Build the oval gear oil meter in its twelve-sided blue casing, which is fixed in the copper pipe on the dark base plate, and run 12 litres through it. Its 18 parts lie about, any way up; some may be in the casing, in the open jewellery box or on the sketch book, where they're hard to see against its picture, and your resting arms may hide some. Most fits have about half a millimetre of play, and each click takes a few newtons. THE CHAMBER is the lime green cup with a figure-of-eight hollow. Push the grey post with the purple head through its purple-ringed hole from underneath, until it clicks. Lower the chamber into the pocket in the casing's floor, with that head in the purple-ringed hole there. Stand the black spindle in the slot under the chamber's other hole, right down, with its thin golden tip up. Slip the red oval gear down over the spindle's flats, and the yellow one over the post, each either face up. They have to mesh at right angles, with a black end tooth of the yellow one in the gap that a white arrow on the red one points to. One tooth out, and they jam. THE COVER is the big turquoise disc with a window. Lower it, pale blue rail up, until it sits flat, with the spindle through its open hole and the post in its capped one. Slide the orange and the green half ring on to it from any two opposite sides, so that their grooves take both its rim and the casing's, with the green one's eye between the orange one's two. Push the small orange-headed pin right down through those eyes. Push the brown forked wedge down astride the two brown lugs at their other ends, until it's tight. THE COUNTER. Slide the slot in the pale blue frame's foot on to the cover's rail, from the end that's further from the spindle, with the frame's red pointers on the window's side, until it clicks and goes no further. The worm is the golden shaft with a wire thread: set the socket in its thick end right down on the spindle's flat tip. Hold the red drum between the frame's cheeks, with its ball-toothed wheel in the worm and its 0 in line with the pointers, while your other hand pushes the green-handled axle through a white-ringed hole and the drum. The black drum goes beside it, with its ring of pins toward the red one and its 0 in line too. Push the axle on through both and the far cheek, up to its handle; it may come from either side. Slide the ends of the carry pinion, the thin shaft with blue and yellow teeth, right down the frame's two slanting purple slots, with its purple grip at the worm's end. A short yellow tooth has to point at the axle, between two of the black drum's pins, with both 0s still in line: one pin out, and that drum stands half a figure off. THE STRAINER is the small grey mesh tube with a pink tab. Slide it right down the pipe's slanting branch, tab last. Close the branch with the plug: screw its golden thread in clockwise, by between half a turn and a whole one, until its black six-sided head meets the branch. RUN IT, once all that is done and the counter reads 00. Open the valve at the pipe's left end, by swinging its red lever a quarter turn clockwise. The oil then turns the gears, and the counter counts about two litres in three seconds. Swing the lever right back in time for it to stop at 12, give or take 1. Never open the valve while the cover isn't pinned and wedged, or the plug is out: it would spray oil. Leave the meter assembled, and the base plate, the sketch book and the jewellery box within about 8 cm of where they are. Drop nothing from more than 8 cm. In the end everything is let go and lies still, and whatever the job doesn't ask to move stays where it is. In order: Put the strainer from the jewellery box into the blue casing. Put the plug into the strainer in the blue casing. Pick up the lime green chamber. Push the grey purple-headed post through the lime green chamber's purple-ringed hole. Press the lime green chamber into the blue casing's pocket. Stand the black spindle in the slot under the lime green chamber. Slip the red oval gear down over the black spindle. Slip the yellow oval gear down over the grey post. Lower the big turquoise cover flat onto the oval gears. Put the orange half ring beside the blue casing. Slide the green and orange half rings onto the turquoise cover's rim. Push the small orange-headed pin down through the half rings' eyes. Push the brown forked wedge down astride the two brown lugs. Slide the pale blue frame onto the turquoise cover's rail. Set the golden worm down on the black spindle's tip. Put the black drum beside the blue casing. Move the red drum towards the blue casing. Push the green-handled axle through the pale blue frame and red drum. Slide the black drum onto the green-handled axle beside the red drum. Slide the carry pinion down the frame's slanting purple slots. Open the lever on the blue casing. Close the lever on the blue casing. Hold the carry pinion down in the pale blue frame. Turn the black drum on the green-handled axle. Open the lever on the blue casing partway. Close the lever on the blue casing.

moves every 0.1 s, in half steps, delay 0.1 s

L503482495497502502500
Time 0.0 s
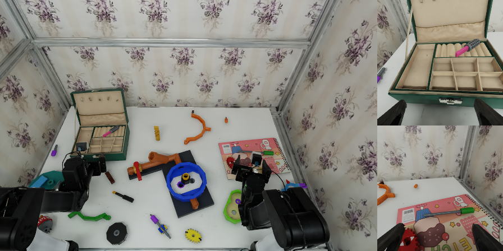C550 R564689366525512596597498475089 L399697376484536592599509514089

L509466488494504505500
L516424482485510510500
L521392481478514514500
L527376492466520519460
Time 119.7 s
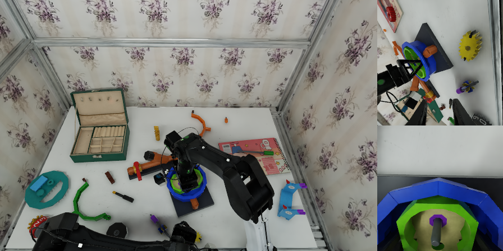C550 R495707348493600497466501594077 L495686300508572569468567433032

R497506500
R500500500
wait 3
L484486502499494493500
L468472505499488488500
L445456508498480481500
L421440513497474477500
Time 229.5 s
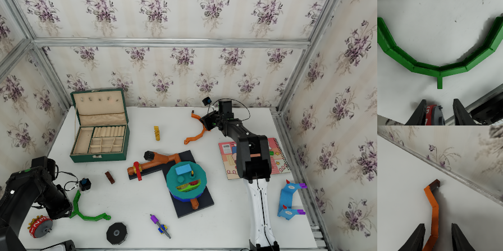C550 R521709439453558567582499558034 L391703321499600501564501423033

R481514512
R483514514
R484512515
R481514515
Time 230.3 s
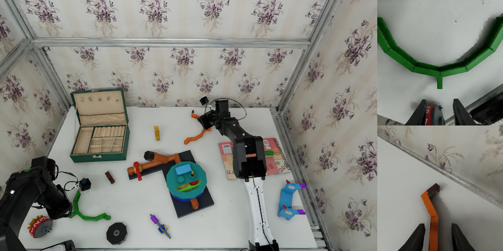C550 R518712443454558567582499558034 L391703321499600501564501423033

R487506505
R487504505
R487504505
R487504505
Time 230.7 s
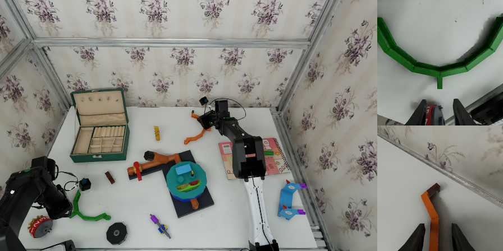C550 R518713443454558567582499557034 L391703321499600501564501423033

R490506503
R493504501
hold
hold
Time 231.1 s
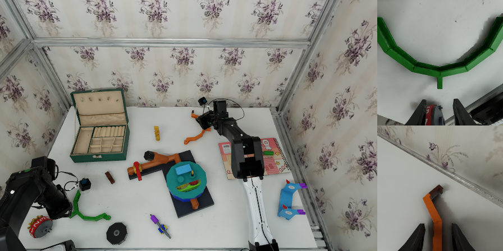C550 R517714443453558566582500558034 L391703321499600501564501423033

hold
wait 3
R501498502498500501475
R501498502498500501475
R500500500498500501487
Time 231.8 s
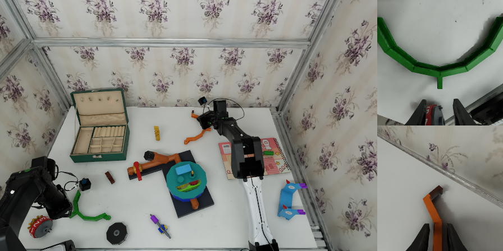C550 R516713444453558566582500558016 L391703321499600501564501423033

R502504499
R502506499
hold
R502504499500500500490
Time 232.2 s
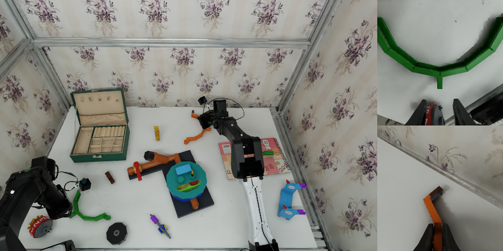C550 R516713444453558566582500557010 L391703321499600501564501423033

R502502499500500500490
R502502499500500500490
hold
hold
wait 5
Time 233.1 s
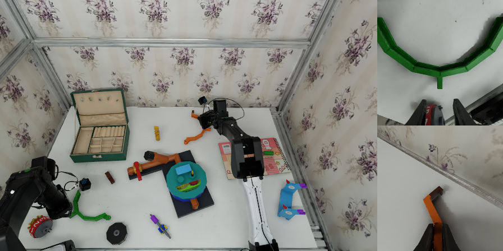C550 R516713444453558566582500557010 L391703321499600501564501423033

hold
hold
hold
hold
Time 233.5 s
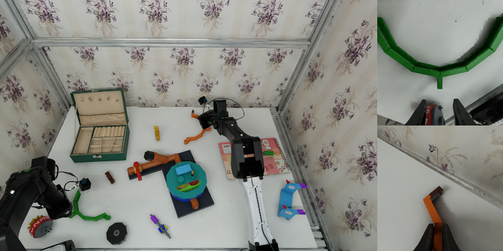C550 R516713444453558567582500557010 L391703321499600501564501423033

R500504497
R500504497
R500504497
R497480500
R496456501500500500490
R500418487497496512490
